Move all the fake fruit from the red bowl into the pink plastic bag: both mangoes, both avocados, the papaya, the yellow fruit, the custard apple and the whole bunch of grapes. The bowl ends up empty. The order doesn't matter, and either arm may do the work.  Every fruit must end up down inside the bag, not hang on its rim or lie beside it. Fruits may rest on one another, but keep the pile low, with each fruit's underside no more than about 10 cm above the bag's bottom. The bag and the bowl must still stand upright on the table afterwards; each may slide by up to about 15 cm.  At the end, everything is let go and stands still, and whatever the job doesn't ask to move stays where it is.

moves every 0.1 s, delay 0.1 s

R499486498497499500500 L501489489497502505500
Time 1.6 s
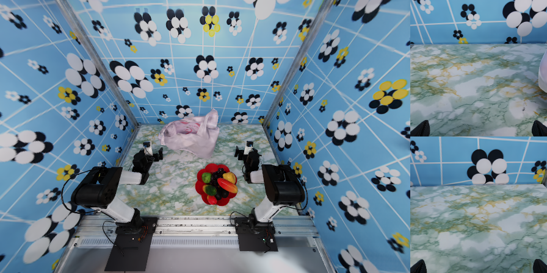C550 R566675372505526597600501494092 L413676372504526596600499496093

R499473495495499500500 L502478478494504511500
R498452493492498500500 L506460461491508519500
R496440493490498500500 L508451451489512525500
R495444490485497500500 L518460442481516530494
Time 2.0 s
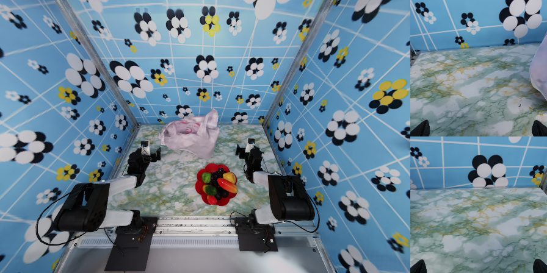C550 R566664371505527596600501495092 L414664366504527596599508493093

R494457484479497500500 L527471440475518534494
R492472480476496500500 L540481440471521537494
R491477478476496500500 L543489437469522539500
R490484479479496499500 L547500439469523539500
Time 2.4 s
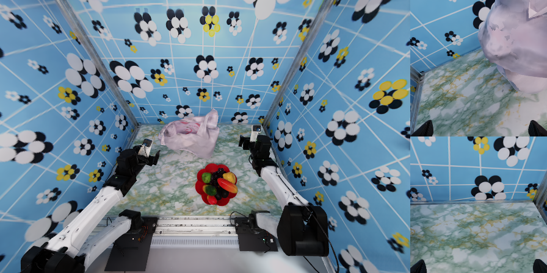C550 R565642369503535594600501496092 L426645350515539591589534471086

R490486481483496499500 L547502441472522538500
R493495485488497500500 L550505447476522536500
R495500488492498500500 L551505453479522534500
R496500492496498500500 L552507460483521530494
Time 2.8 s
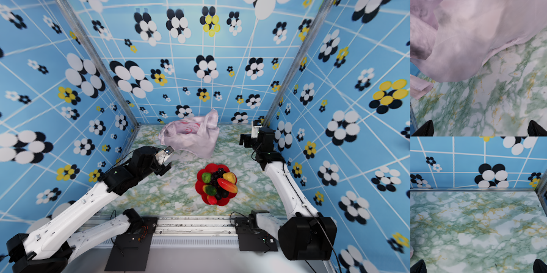C550 R563637365501548587600501498092 L450642333524566572559549436086

R497496495 L553505464486521526494
R497491498 L556506468488521521495
R497489499 L560506471489522518500
R497489500 L563509473490523515500
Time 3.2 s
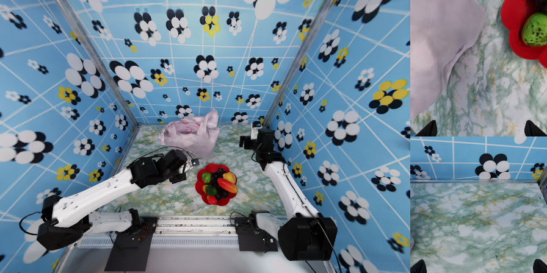C550 R563639364501552585600501499092 L473645321522581554525548416079

R498490500 L567511473490525513500
R499494501 L569514473490526510500
R499498501 L571516473490527509500
L571518473490527507495
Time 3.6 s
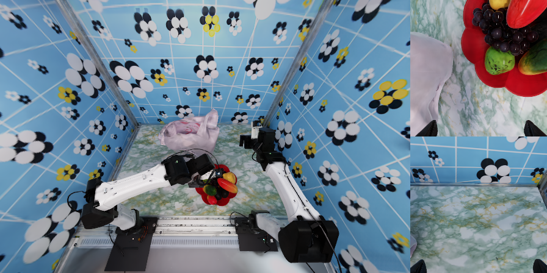C550 R562637364500550586600501500092 L496649314523589540497542409079

L572520473491528506495
L564520474491526505500
L558519475492525505500
L543514479493521504500
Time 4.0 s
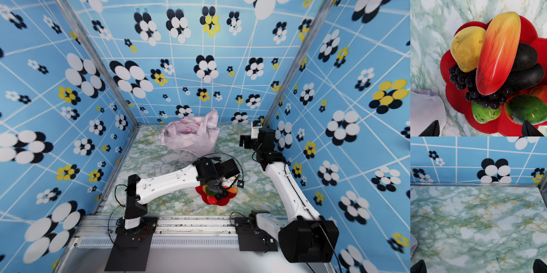C550 R562637364500550586600501500092 L520657307527592527473534410075

L532511481494517503500
L513506485496512503500
L503503489497507503500
L498501491497505503500
